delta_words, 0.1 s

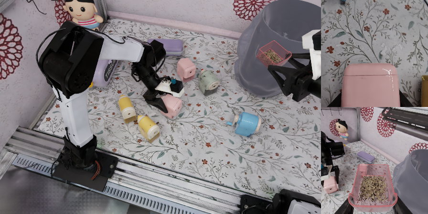R 291 377 354, -47 27 84, 85 -13 52, 54. L 19 639 409, 54 75 -39, -57 -2 -82, 55. Camera 695, -2 85 53, 100 2 0

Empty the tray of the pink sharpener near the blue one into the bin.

R right 52 up 47 away 22 tipaway 5 cw 2 tipright 4 close 21 L right 3 down 11 away 4 tipaway 0 close 25
